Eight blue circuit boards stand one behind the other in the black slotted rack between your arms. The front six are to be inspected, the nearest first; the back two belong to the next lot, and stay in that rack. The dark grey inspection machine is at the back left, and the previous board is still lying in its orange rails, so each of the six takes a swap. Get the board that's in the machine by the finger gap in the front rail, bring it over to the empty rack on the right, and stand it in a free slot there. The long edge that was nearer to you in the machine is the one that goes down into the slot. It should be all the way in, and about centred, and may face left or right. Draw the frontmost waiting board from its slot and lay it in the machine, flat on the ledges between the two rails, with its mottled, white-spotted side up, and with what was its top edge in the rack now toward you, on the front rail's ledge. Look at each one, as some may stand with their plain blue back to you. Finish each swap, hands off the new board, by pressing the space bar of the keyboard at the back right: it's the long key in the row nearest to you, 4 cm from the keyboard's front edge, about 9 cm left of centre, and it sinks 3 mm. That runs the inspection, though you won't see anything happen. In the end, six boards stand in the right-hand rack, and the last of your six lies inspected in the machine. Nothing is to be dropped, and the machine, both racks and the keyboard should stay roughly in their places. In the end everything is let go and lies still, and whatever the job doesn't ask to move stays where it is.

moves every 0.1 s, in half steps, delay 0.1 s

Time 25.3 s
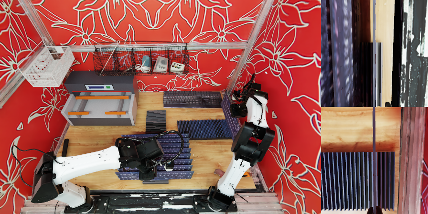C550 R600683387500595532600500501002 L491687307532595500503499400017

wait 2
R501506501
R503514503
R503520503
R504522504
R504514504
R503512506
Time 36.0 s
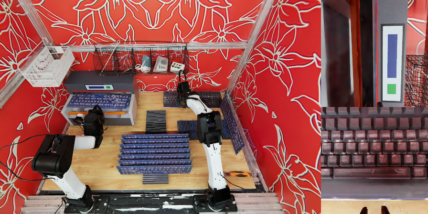C550 R532704432502582557600500497015 L401675400471507595500400508002

L487480507517496500498
L486478506517496500498
L487474504517496500498
L487470504518496498498
L486468503518496498498
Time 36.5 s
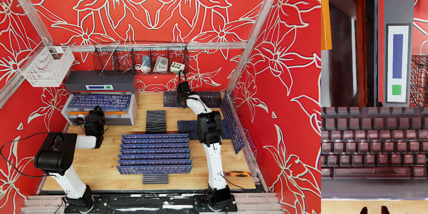C550 R532704432502582557600500497015 L401676401471508595500400508002

L486470503518496498498
L486470503517496500498
L489472503516498498498
L494472503514498500498
L499476501511500500498
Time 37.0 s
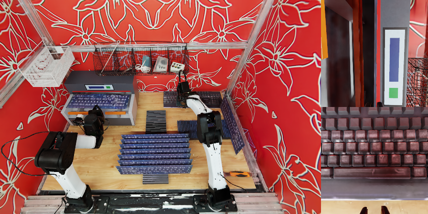C550 R532704432502582557600500497015 L400675401469504595499400503002

L501482501508500500498
L501490501
L500496503
hold
L501504501
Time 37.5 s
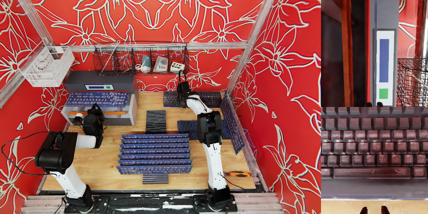C550 R532704432502582557600500497015 L400672402469499595499400499002

L500504500
L500504500
L501504499
L501504499
L500504500
L500504500
L500504500
hold
L500504500
L501504499
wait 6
R500512511500500497485 L499518496493498499498
R499522521499500496485 L498534493487496499498
R496532535500498494495 L498544490484496499498
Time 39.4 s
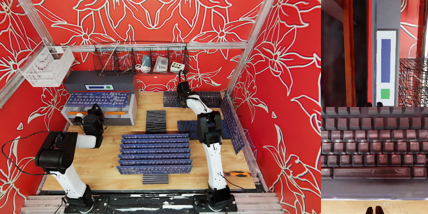C550 R532703432502582557600500497000 L399673401469501595499400501002

R495544545 L500546489487498499498
R499554530496500493500 L500540489490498499498
R502556524496500493500 L500538492491498497498
R502546524496500493500 L500532494494498497498
R499534530501500493500 L500530494
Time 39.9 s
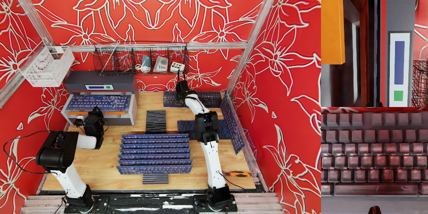C550 R531707439501581558600501497000 L399679401468507594499400507002

R501534528501500493500 L503528494496500499498
R503536514498500493500 L501520493
R504536510496500493500 L503510497
R504534504496500493500 L501512501
R504532504497500494500 L503518500506500497498
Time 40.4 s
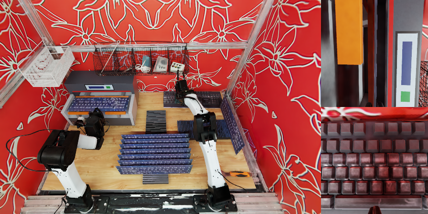C550 R530707442502580560600500497000 L399681401468508594499400508002

R504532504497500494500 L501522499510500498498
R504532504497500494500 L501524499510500498498
R504530504497500494500 L501520499506500500498
R503520503 L501516499
R501504504 L503512500
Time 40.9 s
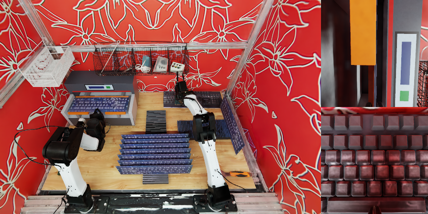C550 R531712442504582557600498497000 L399683401468503595499400502002

R500490506 L503512500
R499488504 L501512499
R499494501 L501512499
L503512500
L501512499
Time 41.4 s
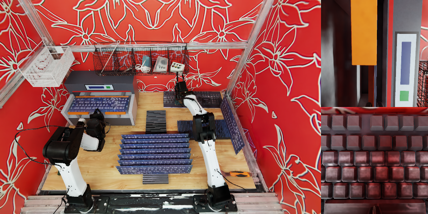C550 R531711442504581558600497497000 L399683401468502595499400502002

L501508499497500500535
L501506499497500500535
L503502489500500500522
L502498477
L503498459503502500500
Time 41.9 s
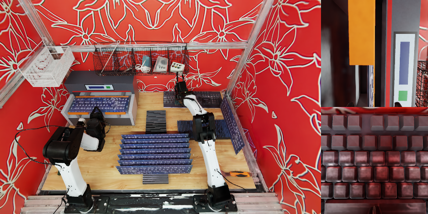C550 R531711442504581558600497497000 L399683399468501595498400501036

L503498448
R500504500 L505496446
R500508503 L506494453504502501500
R500512503 L505498460
R500518503 L504498473
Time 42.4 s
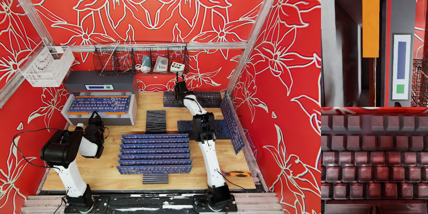C550 R531712442504581559600497497000 L399684391468501595498400500036

R501524501 L504494484
R501528499 L504492490
R501532496 L504496490
R501528496 L503498491
R501524496 L503500491
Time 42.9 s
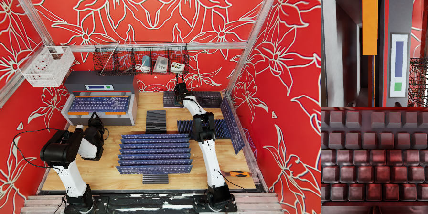C550 R531714443504580560600498497000 L399683390468499595498400498036

R501522496 L503502494
R503524491 L501506496
R503524489493500499500 L500508497
R503524486493500499500 L499506499
R503524486492500500500 L500504500
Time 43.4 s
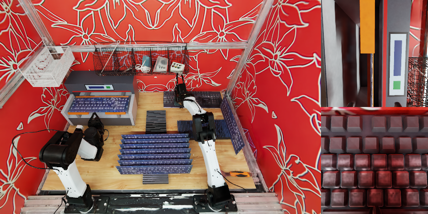C550 R531714444504579562600498497000 L399683389468499595499400499036

R503524486490500499500
R504524484490500499500
R504524484490500499500
R504524484490500499500
R503524486490500499500
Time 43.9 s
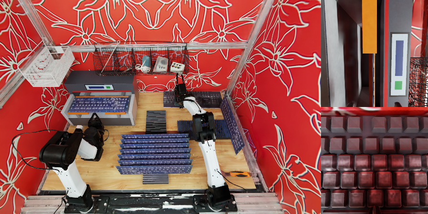C550 R531714444504578562600498497000 L399683389468500595499400500036

R503524486490500499500
R503524486490500499500
R501522487492500500500
R503520489493500499500
R503502489493500499500 L500502514499502501500
R503484489493500499500 L501506528
R502464480493500499500 L501504542
R501446479 L501508551
R498444484 L501518540494502500500
R495434485507500501500 L501522534493502499500
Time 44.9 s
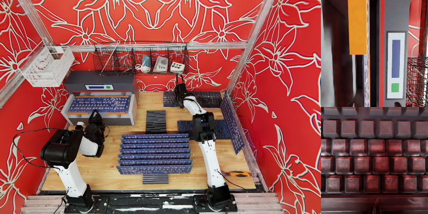C550 R532716439505584555600496497000 L400681395468498595499400498036

R494422486513500504500 L499520530494502500500
R491416489516500504500 L499518533
R490410502520500505500 L499520530
R488406516527500507500 L499520521
R486400523530500506500 L497520514
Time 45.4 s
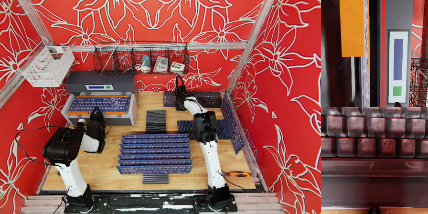C550 R533717429507588546600493498000 L400681399468498595499400498036

R486398526531500508500 L497520511
R484396531534500508500 L497520511
R484394531536502509500 L497518511
R484394537537502508500 L497518511
R483394547538502509500 L497514509
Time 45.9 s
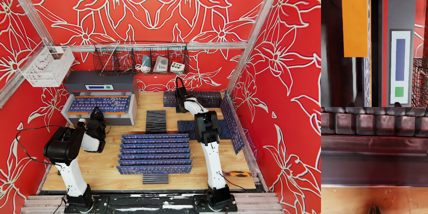C550 R533717424507590544600493499000 L400682400469499595499400499036

R484394554538502509500 L499508504
R487394557538502509500
R487394557538502509500
R487394557538502509500
R487398554538502509500
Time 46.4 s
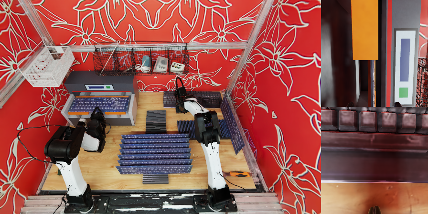C550 R532715425506588546600494499000 L400683401469500595500400500036

R488414547533502506500
R492444537524500504500
R495478523514500503500
R499500513
R501506504
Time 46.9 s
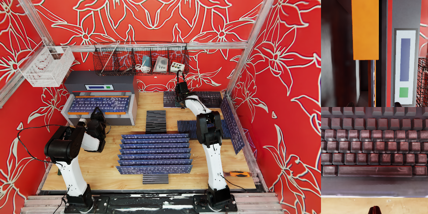C550 R531703432503581559600498498000 L400683401469500595500400500036

R503510500
R503512497
R503514497
R501514496
R501512496
R501512496
R501512496
R501512496
R501512496
R501512496
R501510496
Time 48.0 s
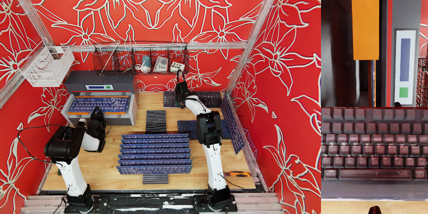C550 R531703432503580560600498497000 L400683401469500595499400500036

R501508499
R501506499
R500504500
R500504500
R500504500499500499537 L499500499500498500464
R500504500499500499537 L499500499500498500464
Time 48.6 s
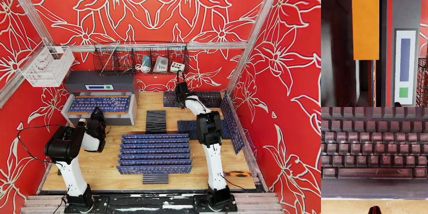C550 R531703432504580559600498497012 L400683401469500595499400500014

R500504500499500499525 L500500500500500500486
hold
hold
hold
R499494501
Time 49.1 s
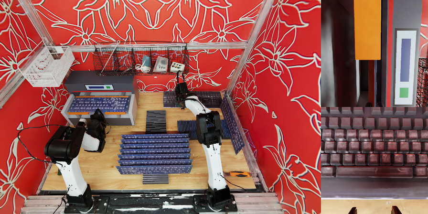C550 R531704431504581558600497497036 L400683401469501595499400500002

R500494503
R499494504
R499494504
R499496501 L500484497
L500470494501500501498
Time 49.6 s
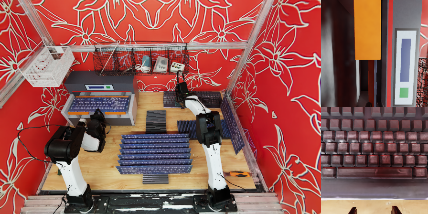C550 R531703432504581559600497497036 L400683401469501595499400500002

L500452492504500501498
L501436487506500500498
R487476499503498508500 L513410466520508497498
R477450500509496517500 L524392446532518492498
R471452481508494527500 L535424429524526492498
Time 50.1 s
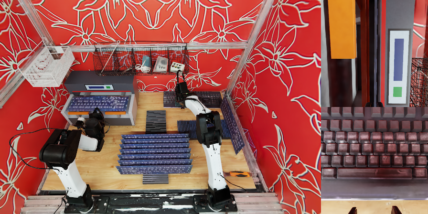C550 R530703432503581559600498498036 L400677397471500596499400500002

R470454462506492534500 L545458424515532493498
R472456448506492539500 L551484424508536494498
R477448469509494534500 L541484445508528494498
R478448462508496538500 L548466450507534496498
R478454448505494544500 L558446448508540497498
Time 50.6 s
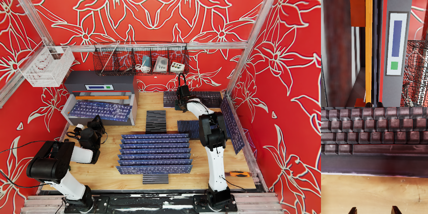C550 R525703421487582555599515501036 L407678383489504599497400504002

R485460444502496538500 L553446451508538497498
R485442452504496542500 L557440455508540497498
R481424459505496547500 L560446461506542500498
R482426461505496544500 L554452464506538500498
R479414458505494547500 L563444461508544500498
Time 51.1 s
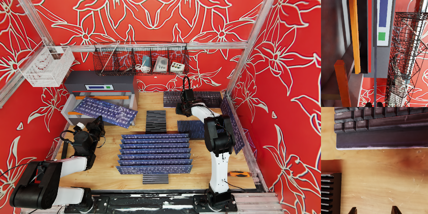C550 R524700410471581551594533501036 L416668377510500600497400500002

R476408455505492552500 L571446460510548501498
R473404447503490558500 L581446462510554501498
R475400443503490561500 L587440467510558501498
R472400443503488561500 L590438473510560501498
R470402438501488562500 L591432477510562501498
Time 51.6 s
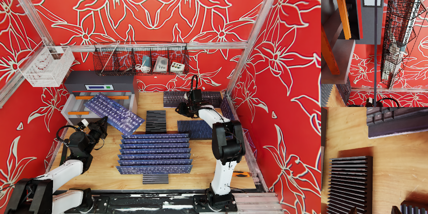C550 R521687401448570549581559502036 L428664372538501593498400502002

R469400440501486562500 L589428477511562500498
R472398437501486562500 L587430476511562500498
R472392437501486562500 L586438477508562500498
R473390435501486562500 L586446480506562500498
R473386435501484562500 L586452480504562501498
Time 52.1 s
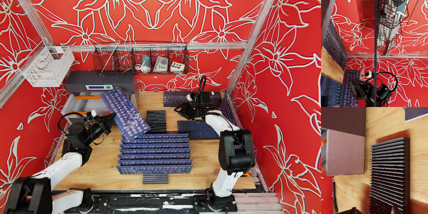C550 R517673391426550544557582502036 L442655371567500574498400502002

R473386435501482562500 L587454478503562500498
R475384437503482561500 L584456479503560500498
R475382437504480559500 L583460477503560500498
R476384438504482557500 L582462484506554500498
R476388441507482554500 L582462493506548500498
